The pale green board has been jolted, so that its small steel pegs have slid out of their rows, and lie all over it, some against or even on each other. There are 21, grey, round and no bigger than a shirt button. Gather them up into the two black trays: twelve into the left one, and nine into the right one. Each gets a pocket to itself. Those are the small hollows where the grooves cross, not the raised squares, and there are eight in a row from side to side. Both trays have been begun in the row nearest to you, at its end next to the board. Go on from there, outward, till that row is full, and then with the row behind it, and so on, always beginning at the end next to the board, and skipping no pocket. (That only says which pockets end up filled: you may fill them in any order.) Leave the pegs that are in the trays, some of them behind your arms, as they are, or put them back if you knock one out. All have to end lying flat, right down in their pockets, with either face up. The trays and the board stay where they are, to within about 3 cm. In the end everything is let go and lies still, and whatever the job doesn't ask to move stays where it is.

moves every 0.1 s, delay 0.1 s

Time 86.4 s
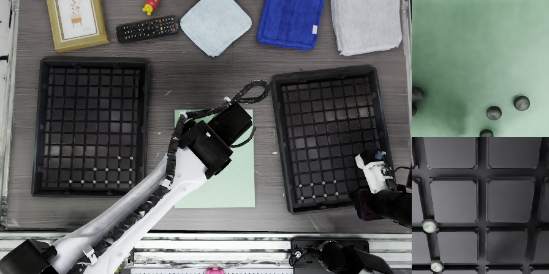C586 R595642224500600501599500510007 L500647251499600499587501452019

R501510502 L503506501
R501508502 L502505501
R500507501 L500504500
R500507499 L500504500
R500507499 L499503500
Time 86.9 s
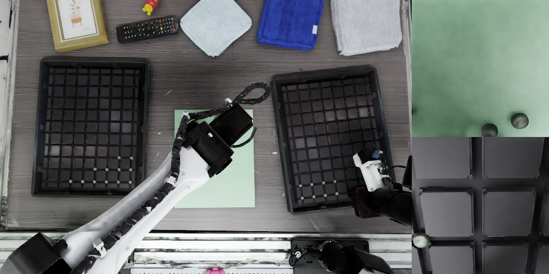C586 R596644225500600502599500510007 L501650252499600500587501451019

R500506498 L500503500
R500506499
R500505498
R499505498
R499504498
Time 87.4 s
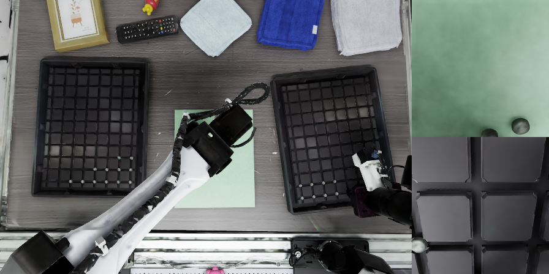C586 R596645225500600502599500510007 L501650252499600500587501451019

R499504498
R500503498
R500502499
hold
hold
